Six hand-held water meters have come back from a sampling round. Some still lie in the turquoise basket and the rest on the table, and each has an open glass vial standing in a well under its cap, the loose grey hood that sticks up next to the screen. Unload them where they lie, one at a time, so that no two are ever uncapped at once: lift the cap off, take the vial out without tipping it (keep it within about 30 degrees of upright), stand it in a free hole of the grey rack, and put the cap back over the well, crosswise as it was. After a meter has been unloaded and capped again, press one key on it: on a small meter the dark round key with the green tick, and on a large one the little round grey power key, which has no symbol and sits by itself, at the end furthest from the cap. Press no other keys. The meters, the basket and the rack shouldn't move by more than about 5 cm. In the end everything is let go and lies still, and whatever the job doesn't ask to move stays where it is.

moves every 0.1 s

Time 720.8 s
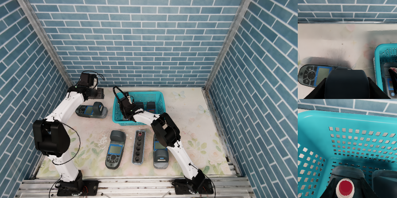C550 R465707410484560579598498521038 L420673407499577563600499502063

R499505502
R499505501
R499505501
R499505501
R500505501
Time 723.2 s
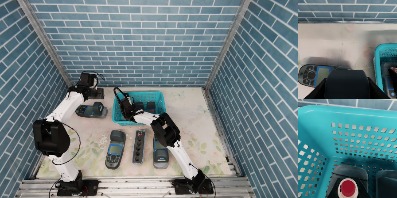C550 R464708409482560578597500523024 L420673407499577563600499502063

R498424504508500507493
R498418503508500507493
R498410501507500507493
R500409497506500505490
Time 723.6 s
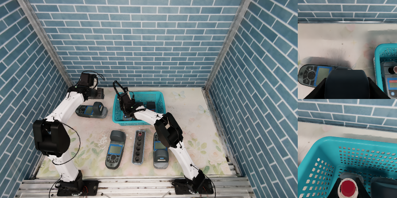C550 R463692411479555581597503523024 L420673407499577563600499502063

R507427481502500501490
R514444466499500498490
R524461444497501495490
R527472428496501493490
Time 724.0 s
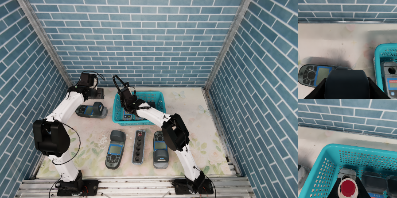C550 R468679402480557580597500524024 L420673407499577563600499502063

R529478415496502493490
R529476413497503494490
R533479414498504494490
R537484416498505494490
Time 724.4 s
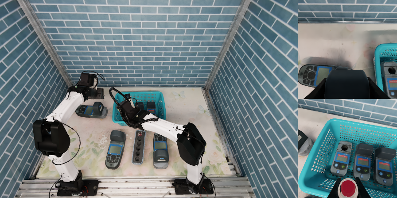C550 R475676374483562577596494526024 L420673407499577563600499502063

R539496419498506493490
R539506421497507493490
R534518436497507493490
R530526451498507492490
